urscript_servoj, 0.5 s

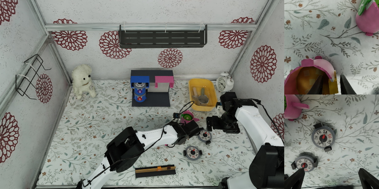R joints -4 86 68 -71 0 3, 271 -319 136, 10 -1 -99, -12 -99 0, 94. L joints -63 131 103 -46 -27 -52, 290 -108 50, 50 -3 -87, -12 -99 -3, 27. Camera -124 62 897, 64 -1 -77, -2 -100 0
servoj([-0.0780, 1.4957, 1.1864, -1.2375, -0.0081, 0.0583]) # right
rq_move(3) # right
servoj([-1.0961, 2.2940, 1.7947, -0.8035, -0.4708, -0.9027]) # left
rq_move(183) # left

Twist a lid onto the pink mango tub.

servoj([0.0106, 1.7462, 1.1591, -1.0521, -0.0124, 0.0246]) # right
rq_move(0) # right
servoj([-1.0055, 1.6299, 1.0313, -0.0127, -0.2382, -0.1933]) # left
rq_move(156) # left
